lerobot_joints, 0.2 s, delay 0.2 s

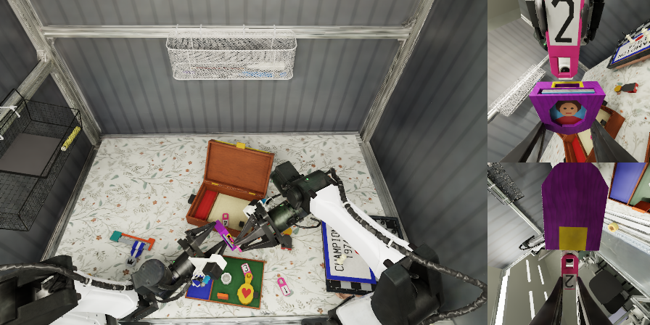R joints 27 82 70 -71 -71 39, 145 -46 262, -42 85 -32, -36 -48 -80, 21. L joints -63 81 10 78 -17 54, 201 15 195, 69 -72 10, -38 -48 -79, 61. Camera -122 -49 882, 63 -1 -77, -2 -100 0
{"right_j1.pos": 27.4, "right_j2.pos": 82.4, "right_j3.pos": 69.8, "right_j4.pos": -71.3, "right_j5.pos": -70.9, "right_j6.pos": 38.8, "right_grip.pos": 22, "left_j1.pos": -63.1, "left_j2.pos": 80.7, "left_j3.pos": 9.8, "left_j4.pos": 77.5, "left_j5.pos": -17.0, "left_j6.pos": 54.4, "left_grip.pos": 64}

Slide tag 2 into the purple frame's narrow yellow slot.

{"right_j1.pos": 27.5, "right_j2.pos": 83.6, "right_j3.pos": 69.6, "right_j4.pos": -70.9, "right_j5.pos": -71.2, "right_j6.pos": 38.0, "right_grip.pos": 0, "left_j1.pos": -63.1, "left_j2.pos": 80.7, "left_j3.pos": 9.8, "left_j4.pos": 77.5, "left_j5.pos": -17.0, "left_j6.pos": 54.4, "left_grip.pos": 21}
